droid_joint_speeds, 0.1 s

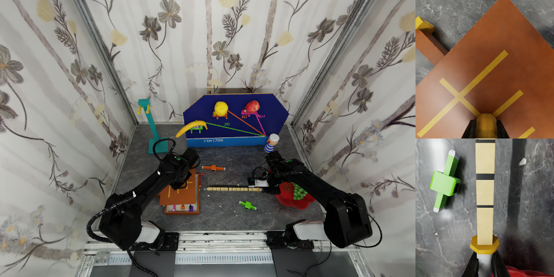R joints 15 79 51 -58 -10 -74, 213 -214 85, 0 18 -98, 100 -1 0, 14. L joints -30 81 63 -68 -13 -78, 237 215 134, 20 18 -96, 73 -68 3, 22. Camera -119 86 912, 63 -2 -78, -1 -100 1

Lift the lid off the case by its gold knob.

[0.00, 0.00, 0.00, 0.00, 0.00, 0.00, 1.00, 0.59, 0.11, 0.16, 0.09, 0.06, 0.61, 1.00]
